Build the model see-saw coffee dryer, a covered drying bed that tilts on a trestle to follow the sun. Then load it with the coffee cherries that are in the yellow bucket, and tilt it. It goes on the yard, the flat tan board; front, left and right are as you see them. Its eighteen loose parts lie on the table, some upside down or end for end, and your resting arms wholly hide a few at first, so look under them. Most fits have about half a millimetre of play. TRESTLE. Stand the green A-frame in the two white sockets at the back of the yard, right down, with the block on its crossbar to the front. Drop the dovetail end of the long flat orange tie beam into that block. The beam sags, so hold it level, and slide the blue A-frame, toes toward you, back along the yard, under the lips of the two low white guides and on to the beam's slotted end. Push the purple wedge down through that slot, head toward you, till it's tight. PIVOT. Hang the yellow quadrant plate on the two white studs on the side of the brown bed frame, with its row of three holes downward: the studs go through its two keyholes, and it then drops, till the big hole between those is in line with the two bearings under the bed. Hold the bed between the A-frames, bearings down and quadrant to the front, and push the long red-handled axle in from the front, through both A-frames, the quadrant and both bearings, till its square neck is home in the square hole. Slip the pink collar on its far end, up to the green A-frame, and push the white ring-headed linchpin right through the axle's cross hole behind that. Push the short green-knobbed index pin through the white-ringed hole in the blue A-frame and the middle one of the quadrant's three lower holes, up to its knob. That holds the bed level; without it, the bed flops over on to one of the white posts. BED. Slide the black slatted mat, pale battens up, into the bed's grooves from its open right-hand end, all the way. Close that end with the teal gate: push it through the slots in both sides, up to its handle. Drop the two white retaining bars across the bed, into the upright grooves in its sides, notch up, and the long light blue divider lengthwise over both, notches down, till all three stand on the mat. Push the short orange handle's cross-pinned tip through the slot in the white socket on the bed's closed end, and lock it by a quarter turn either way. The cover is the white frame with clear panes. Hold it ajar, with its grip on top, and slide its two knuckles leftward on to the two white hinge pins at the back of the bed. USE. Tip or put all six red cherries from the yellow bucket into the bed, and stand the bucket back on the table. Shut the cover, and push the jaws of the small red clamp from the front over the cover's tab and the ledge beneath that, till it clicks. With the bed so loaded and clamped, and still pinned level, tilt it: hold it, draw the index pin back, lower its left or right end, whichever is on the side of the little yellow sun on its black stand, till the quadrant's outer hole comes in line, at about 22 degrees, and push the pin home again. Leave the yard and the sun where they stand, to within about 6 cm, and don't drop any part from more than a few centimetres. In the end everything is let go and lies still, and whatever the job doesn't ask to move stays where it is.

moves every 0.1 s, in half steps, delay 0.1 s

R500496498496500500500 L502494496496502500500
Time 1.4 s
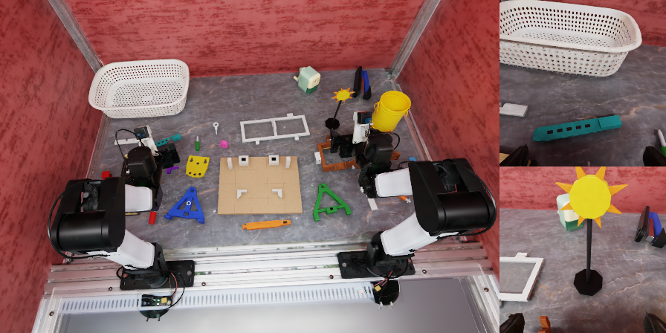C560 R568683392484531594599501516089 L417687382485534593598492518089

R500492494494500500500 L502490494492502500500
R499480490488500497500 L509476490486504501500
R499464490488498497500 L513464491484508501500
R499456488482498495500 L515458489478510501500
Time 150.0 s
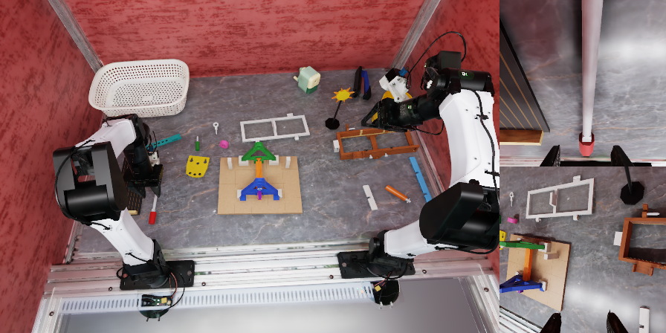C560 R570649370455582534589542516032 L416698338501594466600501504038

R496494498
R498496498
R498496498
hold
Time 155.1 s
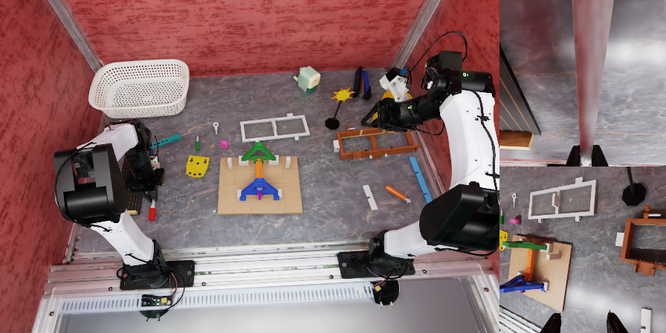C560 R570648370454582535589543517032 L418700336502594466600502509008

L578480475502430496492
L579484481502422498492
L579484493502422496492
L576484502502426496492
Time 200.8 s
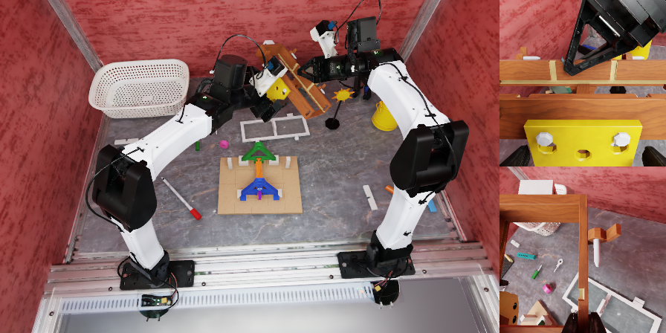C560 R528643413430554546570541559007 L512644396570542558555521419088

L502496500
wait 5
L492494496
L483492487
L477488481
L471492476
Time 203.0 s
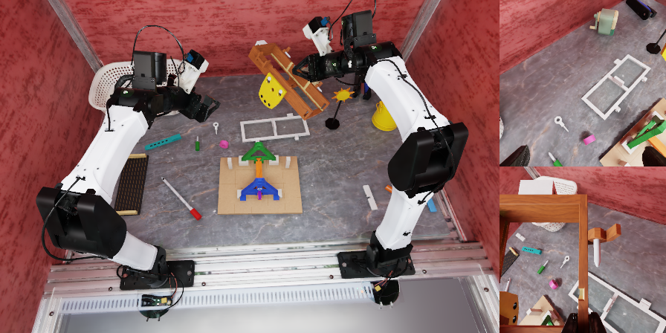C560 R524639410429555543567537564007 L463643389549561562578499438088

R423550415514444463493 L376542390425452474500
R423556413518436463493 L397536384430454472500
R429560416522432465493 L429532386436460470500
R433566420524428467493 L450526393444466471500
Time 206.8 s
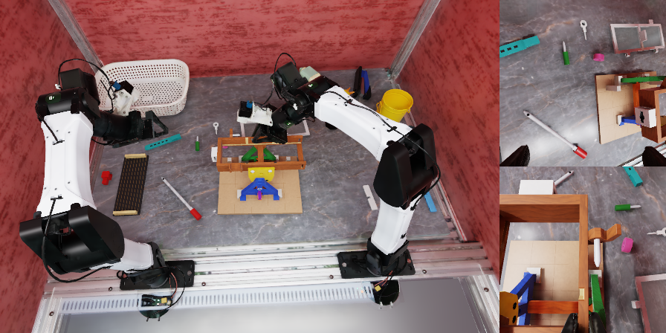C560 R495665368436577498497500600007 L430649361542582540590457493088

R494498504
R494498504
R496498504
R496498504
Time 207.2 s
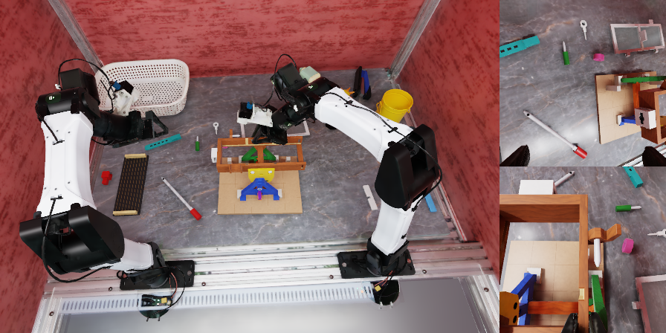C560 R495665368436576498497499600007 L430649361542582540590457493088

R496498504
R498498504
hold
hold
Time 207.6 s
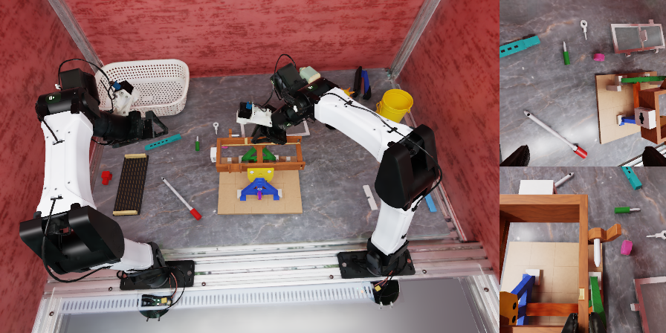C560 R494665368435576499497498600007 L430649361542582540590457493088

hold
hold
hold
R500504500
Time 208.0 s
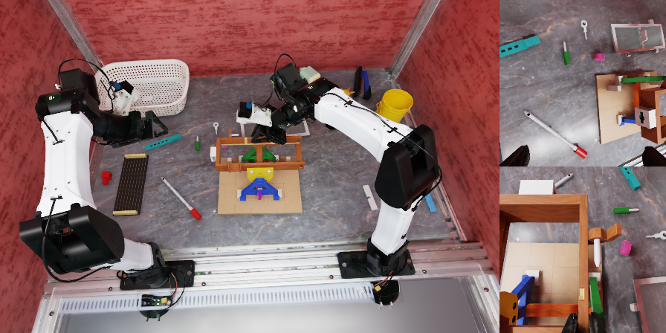C560 R494665369435576499497499600007 L430649361542582540590457493088

R500508500498502498493
R502510500
R502512502
R500516502
R500518502
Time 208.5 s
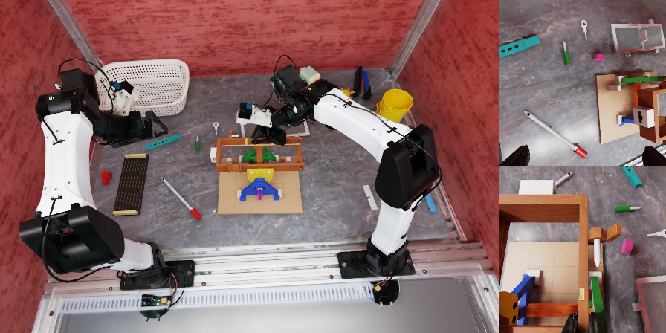C560 R495666368435576499498500600007 L430649361542582540590457493088

R500520504
R500522504
R500520504
R498522504
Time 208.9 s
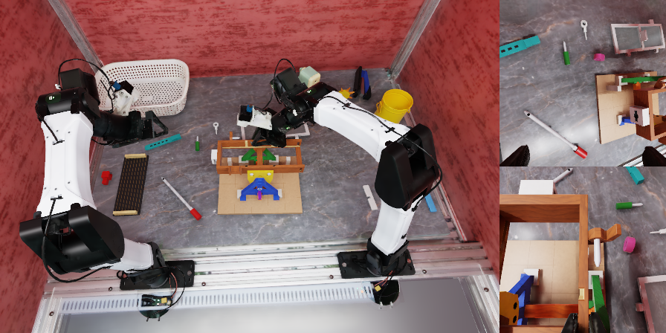C560 R495669368435576499498500600007 L430649361542582540590457493088

R498518504
R498516504
R498510504
R500508504
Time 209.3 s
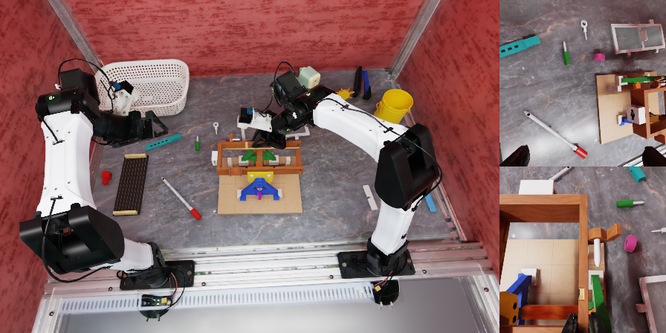C560 R495671368435576499498500600007 L430649361542582540590457493088

R500508502
R500508502
R500508502
R500508502
R500508502
R500508500
R500508500
R500506500
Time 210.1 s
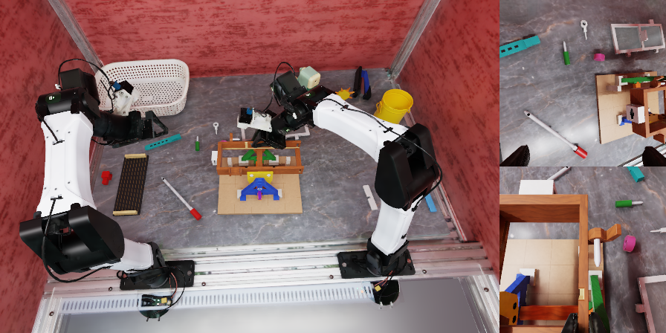C560 R495671369435576500498499600007 L430649361542582540590457493088

R500506500
R500506500
R500506500
R500506500
R500504500
R500504500
R500504500
R500504500
R500504500
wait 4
L506480494500500502460
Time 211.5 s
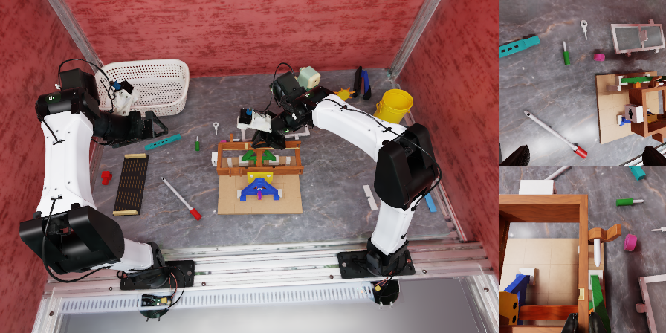C560 R495672369435576499498499600007 L430649361542582540590457493088

R498500498 L513460487498500504460
L532474460487492513479
L552496435477484519500
L557540409463474524500
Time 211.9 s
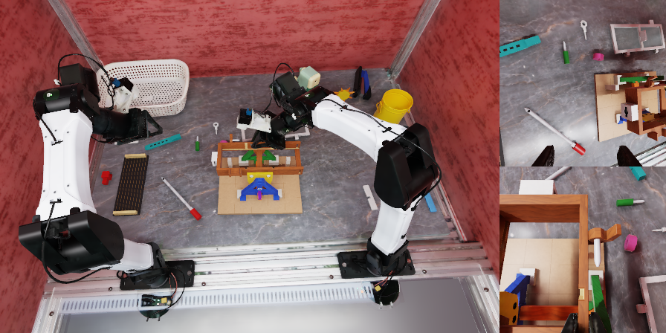C560 R494672368435576499498499600007 L433646359539584539592460495048

L544570400454464525500
L524588407452456529500
L511594417454454533500
L503588422462452538500
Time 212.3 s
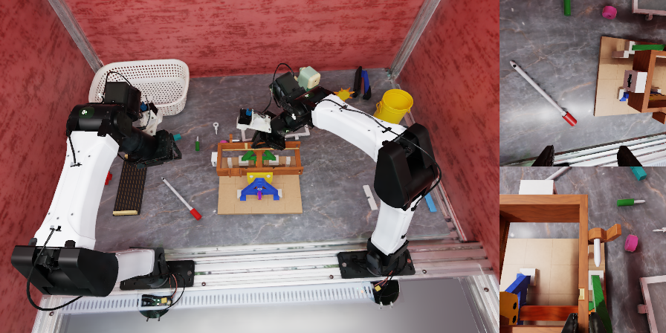C560 R494672368436576499498499600007 L443656344525594523595472511048

L496582426470452540500
L490574431479452543500
L484570437485452545500
L481562449495456546500
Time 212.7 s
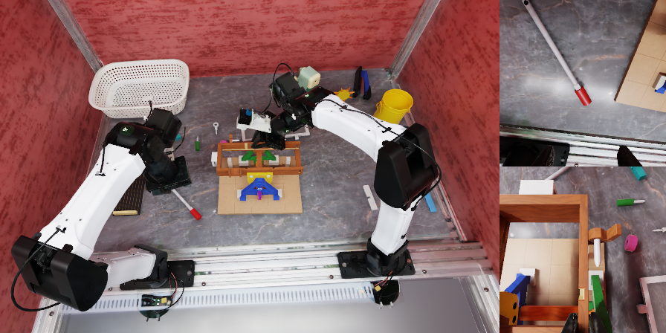C560 R494672368436576499498499600007 L446671331505600507595493530048

L480554459503458546500
L480546471511460543500
L479542477518462541500
L483540485526466538500
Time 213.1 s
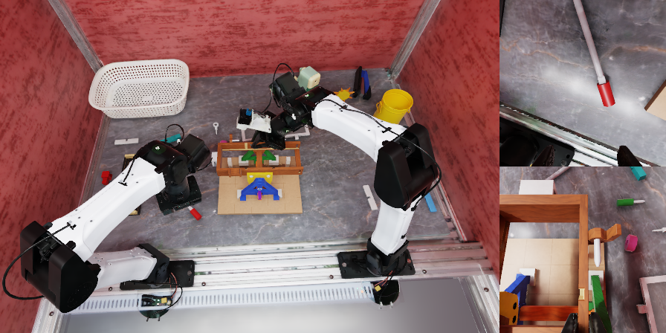C560 R494672368436576499498499600007 L446681322485599504589512544048

L486540491530468536500
L494538500536470530500
L500538508541472524500
L507532514543474517500
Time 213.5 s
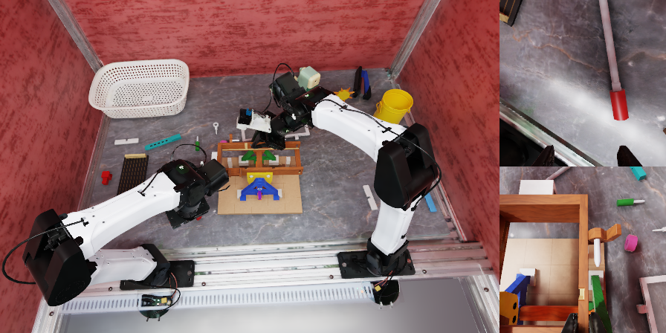C560 R494672368436576499498499600007 L447688319471595512581518555048

L513528519543476511500
L523528523544480505500
L527530526542482500500
L520528527534486498500
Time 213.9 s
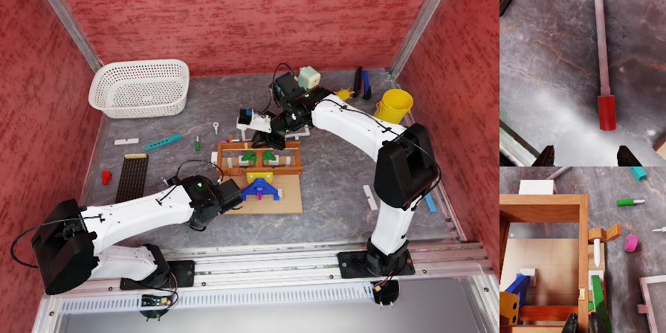C560 R494672368436576499498499600007 L451694320467591526576509565048

L512526529528488498500
L503514524520494499500
L497506516514498505500
L493498510508500506500
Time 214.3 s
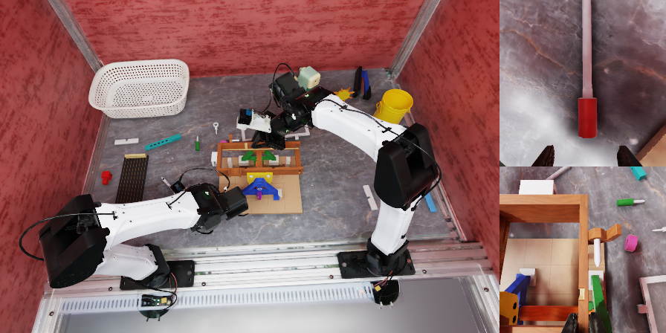C560 R494672368436576499498499600007 L454699323469589534572498570048

L490496507506500508500
L488496503503500510500
L486496503503502512500
L486496501503502510500
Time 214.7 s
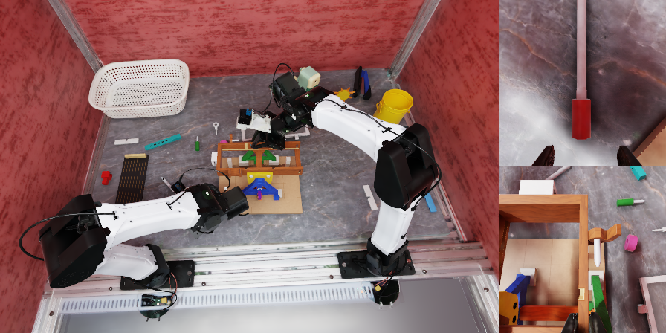C560 R494672368436576499498499600007 L455699324470589535571496570048

L488496499502502508500
L490498497500500506500
L492498496
L496500496
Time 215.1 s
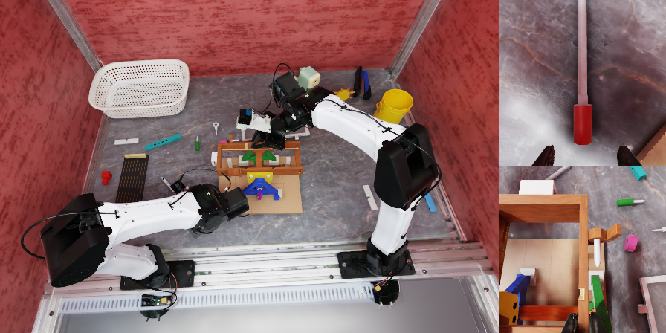C560 R494672368436576499498499600007 L453699324467587537572497570048

hold
hold
hold
hold
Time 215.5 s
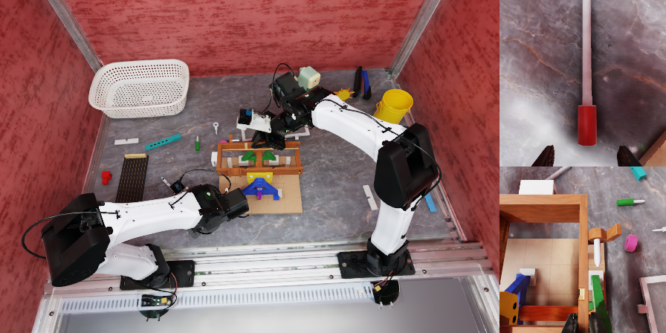C560 R494672368436576499498499600007 L453699324466587536572499570048

hold
L498512508
L493524514
L493526514500498500500
L493528514
L499524516
L499522516
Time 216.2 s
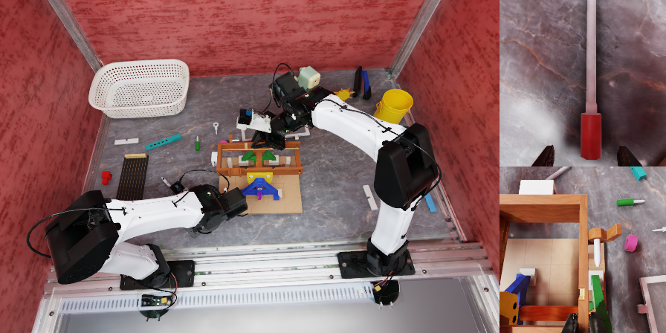C560 R494672368436576499498499600007 L451702325464587535571501571048

L499520516
L499520516
L499516514
L499514512
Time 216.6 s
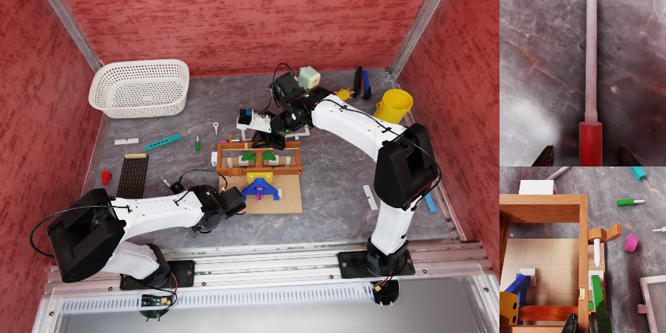C560 R494672368436576499498499600007 L450704326464587535570501571048

L501512512
L501508510
L500506508
L502504508
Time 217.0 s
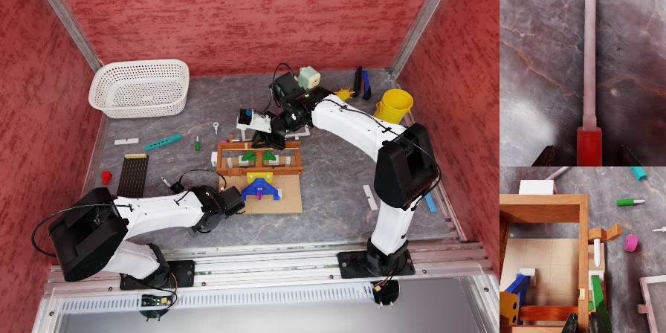C560 R494672368436576499498499600007 L450706326465587535571500571048

L502502506
L502502506
L500502504
hold
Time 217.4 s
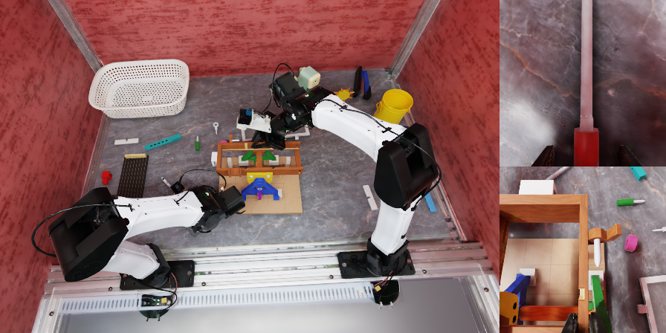C560 R494672368436576499498499600007 L450706327465587536571499570048

hold
L500500502500502498460
L500500502500502498460
L500500502500500498471
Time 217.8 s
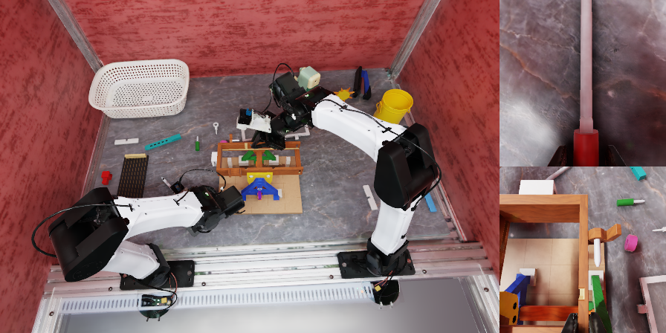C560 R494672368436576499498499600007 L450706327465587536571500570023

L502500500500500498483
L502500500500500498483
L502500500500500498483
hold
hold
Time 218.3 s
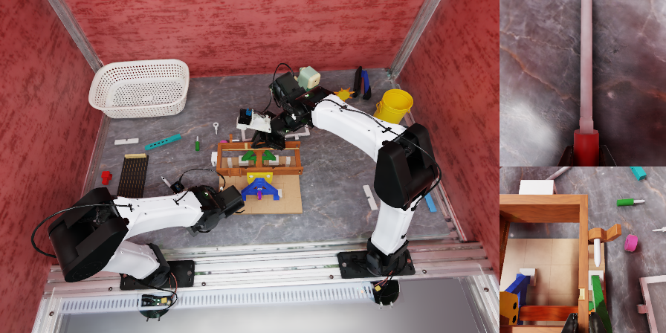C560 R494672368436576499498499600007 L450706327466587536572499570017

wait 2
L502494500
L502490500
L502484498
L500482498
L500478498
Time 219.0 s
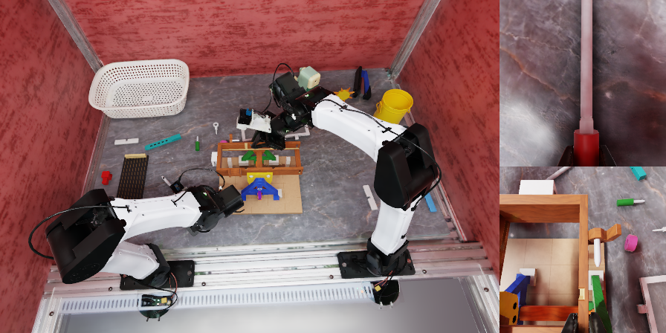C560 R494672368436576499498499600007 L450706327467587537571498570018

L500476498
L502470498
L502468498
L500464496
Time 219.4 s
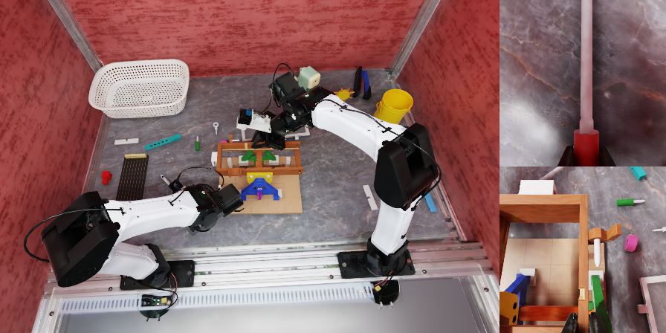C560 R494672368436576499498499600007 L450703327467587537571498570018

L500462492
L499462486496500506490
L499464482493500510490
L503466476493502514490
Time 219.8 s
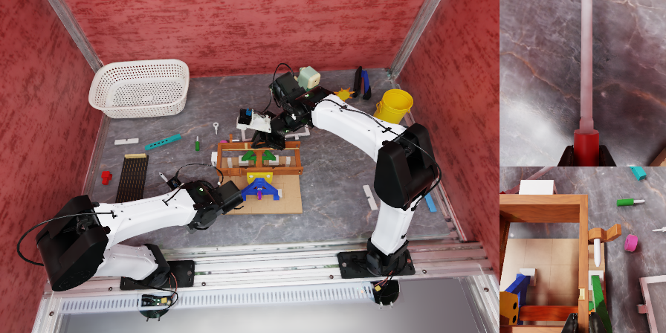C560 R494672368436576499498499600007 L450699327467587537572498570018

L504468470495502516490
L510468465495504518490
L512468461495504520490
L525464457497506520490
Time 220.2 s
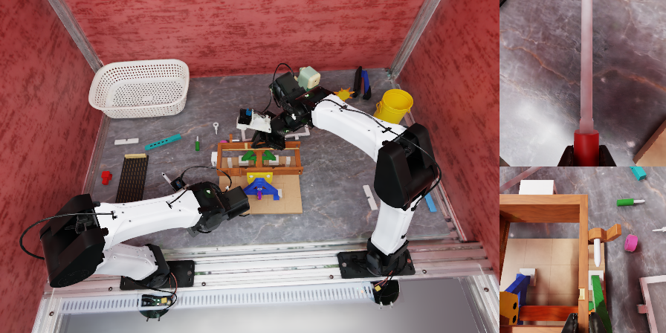C560 R494672368436576499498499600007 L453695323465586536574502567018

L531464456499508520490
L541466452499512518490
L543468450499514516490
L549470447497518514490
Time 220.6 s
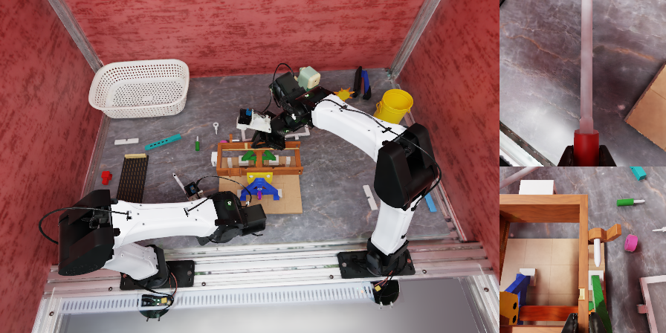C560 R494672368436576499498499600007 L460691318463584539579506561018

L551472445497522512490
L547476447495522510490
L543480450496520508490
L537482454498518508490
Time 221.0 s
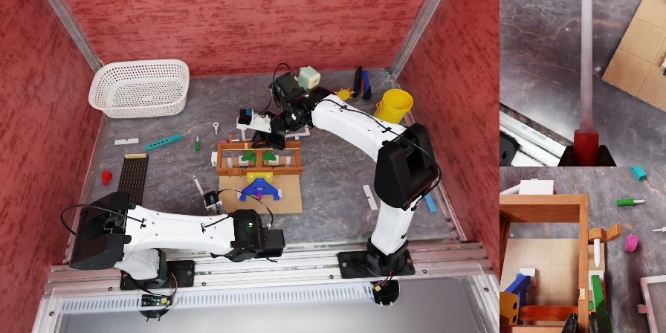C560 R494672368436576499498499600007 L473688309469584545588507547018

L537484454498518508490
L537484454498518506490
L539484454498518504490
L541484452500520502490
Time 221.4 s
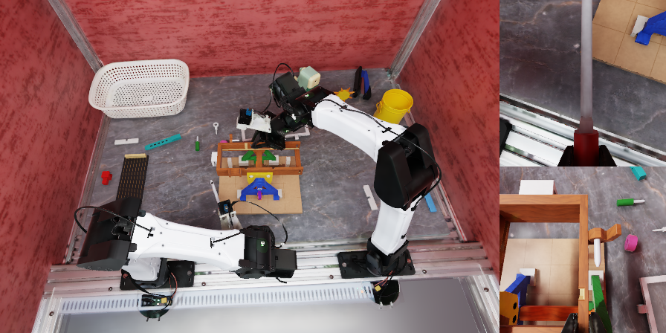C560 R494672368436576499498499600007 L481686303477585548593506535018

L543486450500522502490
L547486449500526500490
L549484449500528500490
L534488464500520502490
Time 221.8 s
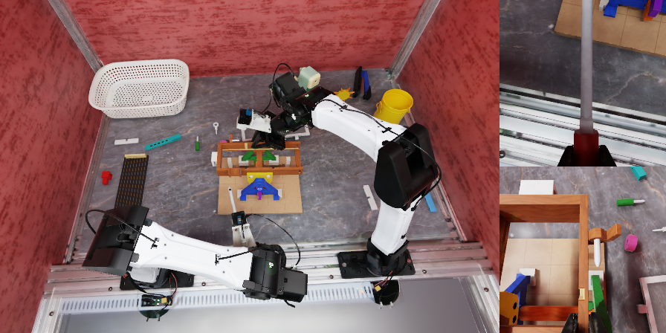C560 R494672368436576499498499600007 L489684295486586550597502523018

L536488472502522500490
L535488480504522500490
L541486480504524498490
L539488484504520498490
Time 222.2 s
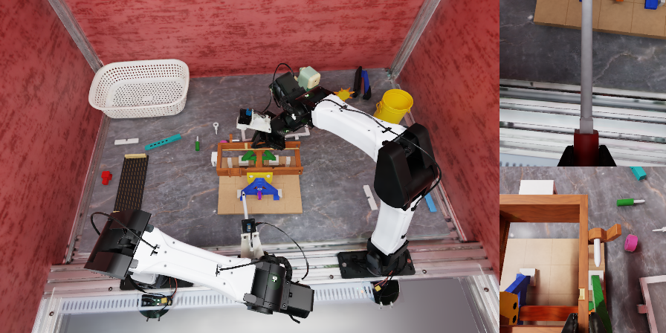C560 R494672368436576499498499600007 L494683290493586550599500513018

L528490502506516500490
L519494513506512502490
L517494519506510502490
L515494519506510500490
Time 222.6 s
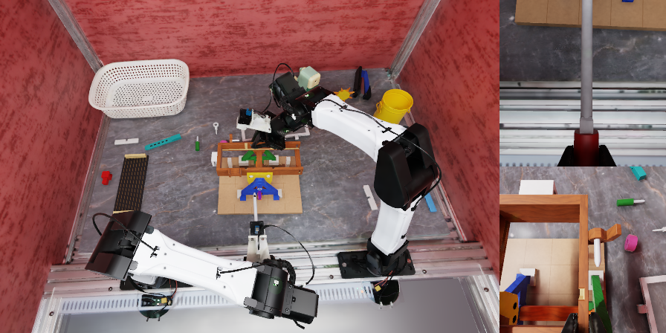C560 R494672368436576499498499600007 L498682289498587550600499505017

L511494521506506500490
L507494520506506500490
L503494522506504502490
L499494520506504502490
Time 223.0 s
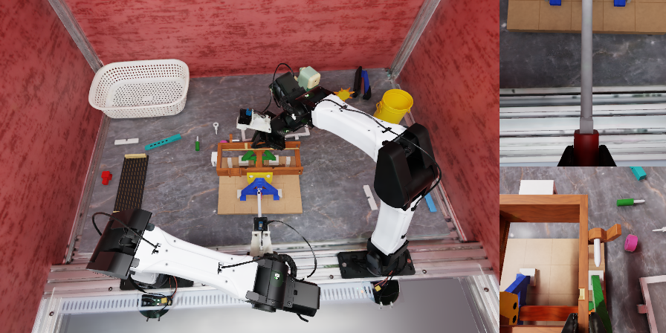C560 R494672368436576499498499600007 L500682292500586550600499503017

L499492514
L499492510
L500490506
L500490506
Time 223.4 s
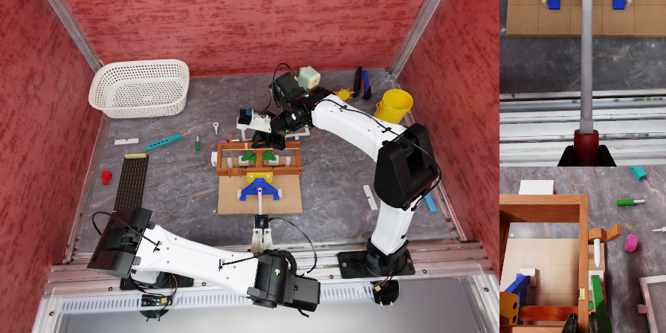C560 R494672368436576499498499600007 L500682293499586551600500502017

L498490506
L498490506
L498490506
L498492504
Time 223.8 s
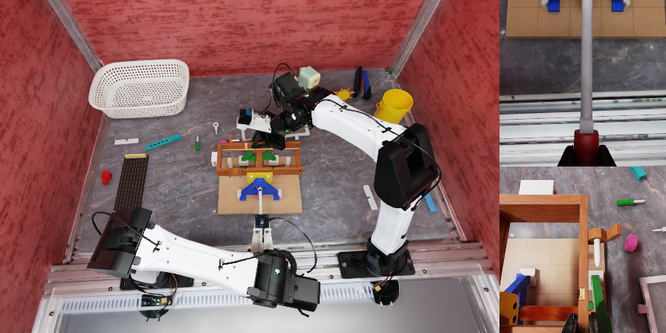C560 R494672368436576499498499600007 L500682293499586551600500502017

L498494502
L498496502
L498498500
hold
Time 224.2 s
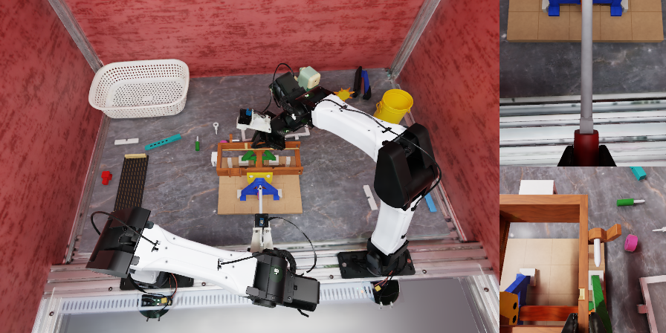C560 R494672368436576499498499600007 L500681294500585553600499501017

hold
hold
hold
hold
